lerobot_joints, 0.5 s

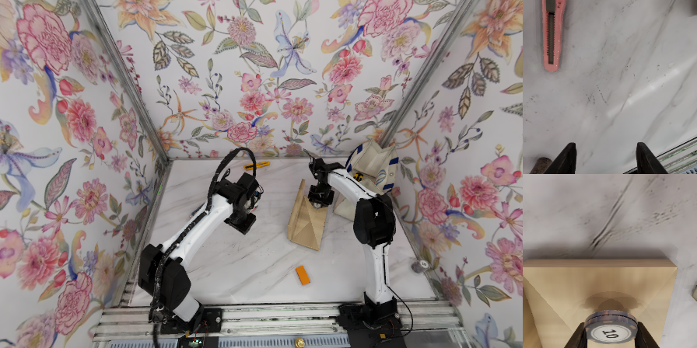R joints 14 130 109 -67 2 36, 432 -194 43, 5 -3 -100, -36 -93 1, 39. L joints -32 94 88 -78 0 3, 268 137 169, 9 -7 -99, -57 -82 1, 49. Camera -89 79 899, 63 -2 -77, -2 -100 1
{"right_j1.pos": 14.1, "right_j2.pos": 130.0, "right_j3.pos": 108.9, "right_j4.pos": -67.2, "right_j5.pos": 1.9, "right_j6.pos": 36.0, "right_grip.pos": 40, "left_j1.pos": -32.2, "left_j2.pos": 94.4, "left_j3.pos": 88.0, "left_j4.pos": -77.5, "left_j5.pos": 0.1, "left_j6.pos": 3.2, "left_grip.pos": 51}

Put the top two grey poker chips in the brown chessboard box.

{"right_j1.pos": 14.3, "right_j2.pos": 130.5, "right_j3.pos": 106.0, "right_j4.pos": -63.1, "right_j5.pos": 1.8, "right_j6.pos": 35.9, "right_grip.pos": 29, "left_j1.pos": -32.2, "left_j2.pos": 94.4, "left_j3.pos": 88.0, "left_j4.pos": -77.5, "left_j5.pos": 0.1, "left_j6.pos": 3.2, "left_grip.pos": 51}
